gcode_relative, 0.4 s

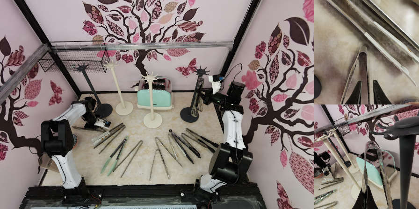R 428 -312 341, 67 72 -16, 66 -69 -30, 3. L 384 313 51, 0 0 -100, -98 18 0, 19. Camera -108 -95 883, 64 0 -77, -2 -100 -2

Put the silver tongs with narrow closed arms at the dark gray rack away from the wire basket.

T1 G91 G1 X13.1 Y-47.6 Z4.9 A-3.8 B-8.0 C-2.4 S0.0
T2 G91 G1 X0.0 Y0.0 Z0.0 A0.0 B0.0 C0.0 S18.6
